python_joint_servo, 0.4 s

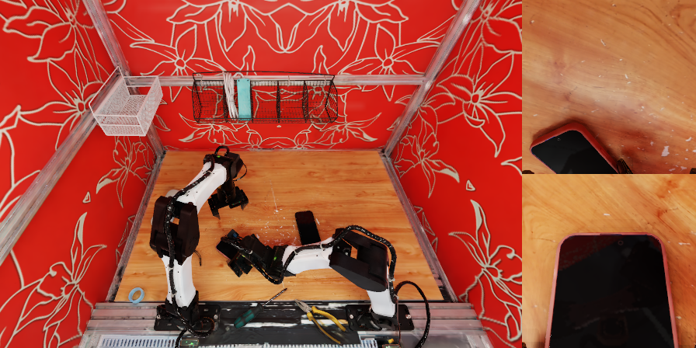R joints 70 117 63 11 11 11, 206 158 20, 43 60 -67, 81 -58 0, 93. L joints -18 111 94 -77 3 -42, 329 185 104, -7 -3 -100, 41 -91 0, 88. Camera -135 69 879, 64 0 -77, 0 -100 0
right.servo_j([1.225, 2.035, 1.096, 0.186, 0.189, 0.183])
right.gripper.move(0.093)
left.servo_j([-0.320, 1.944, 1.648, -1.348, 0.044, -0.742])
left.gripper.move(0.088)

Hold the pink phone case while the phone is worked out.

right.servo_j([1.225, 2.046, 1.077, 0.215, 0.194, 0.186])
